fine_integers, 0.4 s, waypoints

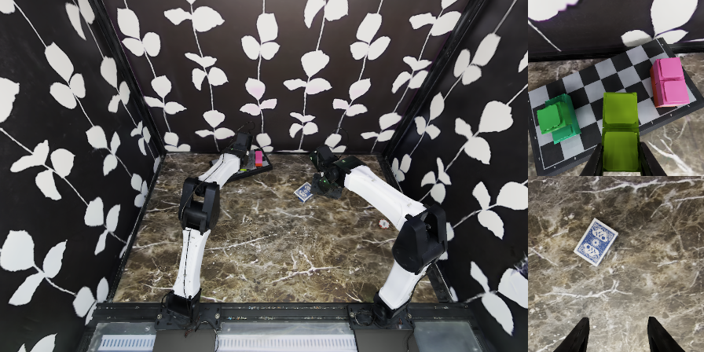R 381 -149 176, 40 -7 -92, -26 -97 -4, 51. L 586 161 110, 64 2 -77, -3 -100 -5, 31. Camera -136 81 884, 64 -1 -77, 0 -100 2
38098,-14888,17632,30328,-4125,6399,5128,58556,16080,11040,-29222,652,-10576,3079

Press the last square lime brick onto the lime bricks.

38085,-14894,17576,30300,-4222,6359,5170,61149,16627,10100,-29209,222,-11657,1627
